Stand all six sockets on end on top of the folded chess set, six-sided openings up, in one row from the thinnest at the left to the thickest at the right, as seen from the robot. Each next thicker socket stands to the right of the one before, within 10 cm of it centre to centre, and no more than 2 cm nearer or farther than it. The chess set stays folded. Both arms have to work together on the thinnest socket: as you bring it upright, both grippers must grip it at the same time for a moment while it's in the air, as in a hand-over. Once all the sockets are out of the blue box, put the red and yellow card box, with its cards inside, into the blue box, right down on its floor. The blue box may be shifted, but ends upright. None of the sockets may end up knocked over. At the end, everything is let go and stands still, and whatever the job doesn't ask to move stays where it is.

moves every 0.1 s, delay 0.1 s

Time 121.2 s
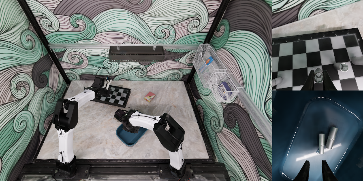C550 R498721345510597522596497472024 L450708418523572565593503464015

R508503502504502495500
R506501503504501496500
R506502502503501497500
R504501501
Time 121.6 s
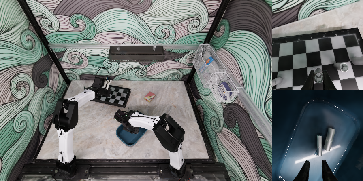C550 R500722345514596525595494470024 L450707418523572565593503464015

hold
hold
hold
hold
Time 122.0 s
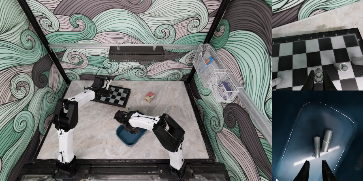C550 R501722346515595526595493470024 L450707418523572565593503464015

R499503500496500500500 L500503500
R500507500492500500500 L500506500
R500511500492500500500 L500508500
R499511500493500501500 L500510500
R499508500495499502500 L500510500
R498507500496499502500 L500510499
